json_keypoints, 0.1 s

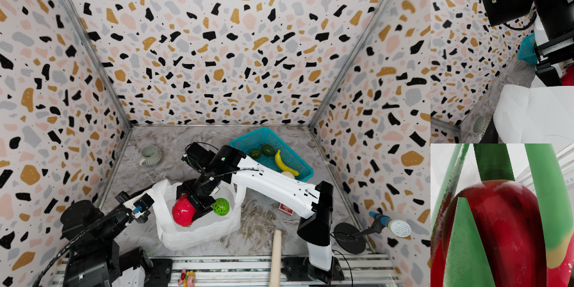R 138 143 231, -39 54 -74, -75 -66 -8, 71. L 184 235 302, 82 -54 -17, -53 -62 -59, 7. Camera -54 60 794, 64 -2 -77, -1 -100 1
{"right": {"points": [184.6, 77.9, 320.0, 171.5, 172.9, 234.8, 103.5, 113.4, 227.2]}, "left": {"points": [85.7, 300.5, 322.0, 177.3, 226.9, 294.2, 191.6, 243.6, 310.0]}}

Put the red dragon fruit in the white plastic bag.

{"right": {"points": [180.9, 91.8, 283.8, 174.0, 175.8, 189.4, 113.4, 123.4, 181.5]}, "left": {"points": [85.7, 300.5, 321.9, 179.2, 229.0, 296.2, 189.7, 241.4, 307.9]}}
